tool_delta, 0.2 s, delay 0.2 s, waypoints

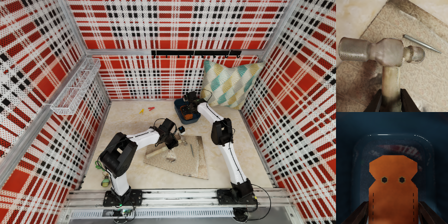R 162 841 717, -16 87 47, 95 0 32, 64. L 58 812 419, 51 85 16, 46 -11 -88, 21. Camera 884, 1 76 64, 100 -1 0

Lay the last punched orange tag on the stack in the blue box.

R500500500499501500510 L496498512499500499479
